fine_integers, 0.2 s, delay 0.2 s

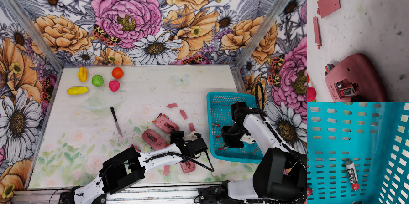R 213 -355 61, -21 1 -98, -98 1 21, 0. L 291 -113 33, 76 9 -65, -64 -10 -76, 0. Camera 31 6 843, 48 -2 -88, -3 -100 1
21338,-35459,6142,20992,-21334,-2343,0,29134,-11313,3281,-18085,15741,-7430,0

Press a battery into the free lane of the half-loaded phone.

21131,-35370,4269,20995,-21350,-2332,2700,28584,-10760,1238,-18011,16170,-6702,0
